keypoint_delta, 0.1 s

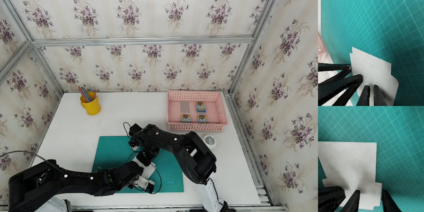R -58 862 361, -5 100 -7, 60 9 79, 31. L -91 862 320, 41 73 55, -43 69 -59, 4. Camera 881, 0 76 64, 100 0 0

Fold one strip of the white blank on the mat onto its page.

R492488488494496493488500485 L499502500500500499496507494
